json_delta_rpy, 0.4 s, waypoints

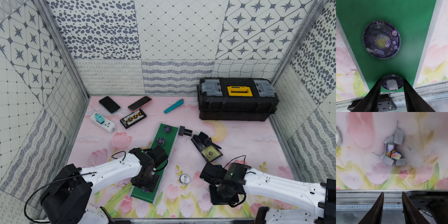R 100 -152 67, -1 0 -100, 0 -100 0, 34. L 159 147 55, -2 1 -100, -35 -94 0, 43. Camera -111 59 887, 64 0 -77, 0 -100 0

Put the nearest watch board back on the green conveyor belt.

{"right": {"rotation": {"roll": 0.1, "pitch": 0.0, "yaw": -0.1}, "grip": 0.39}, "left": {"position": {"x": 2.2, "y": -0.2, "z": 1.0}, "rotation": {"roll": -0.4, "pitch": -0.6, "yaw": 0.1}, "grip": 0.36}}
